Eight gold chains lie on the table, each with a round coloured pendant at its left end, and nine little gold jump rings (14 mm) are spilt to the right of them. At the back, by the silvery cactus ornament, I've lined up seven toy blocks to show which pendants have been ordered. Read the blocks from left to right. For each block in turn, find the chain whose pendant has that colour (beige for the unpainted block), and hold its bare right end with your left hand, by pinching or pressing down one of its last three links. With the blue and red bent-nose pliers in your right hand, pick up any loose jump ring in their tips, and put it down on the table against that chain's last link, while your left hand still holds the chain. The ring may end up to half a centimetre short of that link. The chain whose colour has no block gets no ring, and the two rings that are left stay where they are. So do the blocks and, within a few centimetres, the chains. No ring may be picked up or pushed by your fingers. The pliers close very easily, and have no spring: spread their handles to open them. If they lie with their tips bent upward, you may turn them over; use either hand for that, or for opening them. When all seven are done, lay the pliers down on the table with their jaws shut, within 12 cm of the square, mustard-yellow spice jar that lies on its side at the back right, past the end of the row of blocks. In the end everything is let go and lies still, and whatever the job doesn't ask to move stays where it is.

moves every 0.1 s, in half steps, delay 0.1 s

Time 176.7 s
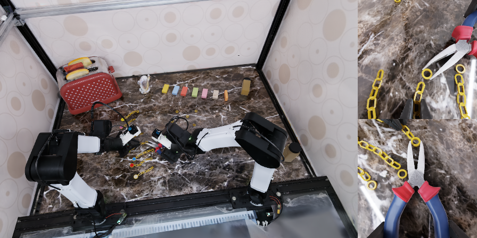C556 R481711350451583527548500588065 L450714362568564535545500411009

R498508496
R500504496
R502504498
R502504498
R502504498
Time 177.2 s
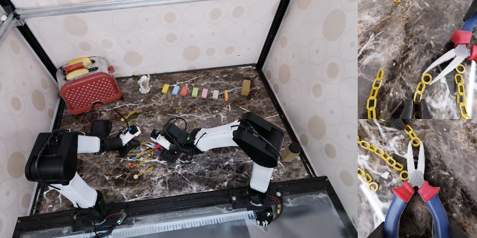C556 R480712350452584526547500588065 L450714362568565535546500411009

R502504498
hold
R502504498
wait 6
R504504498
R506506497
R506506497
R506506497
R506506497
R506506497
R506506497
R506504497
R506506497
R506504497
R506504497
R506504497
R506504497
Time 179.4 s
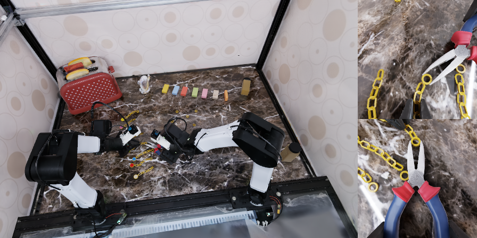C556 R480712350451583526547500588065 L450714362568565535546500411009

R504502497
R506502497
R504502497
R502484498500500502490
R502464500503500506490
R502472498502500504490
R493474505503502506490
R485476508503502508490
R483482510503502506490
R485488508503500506490
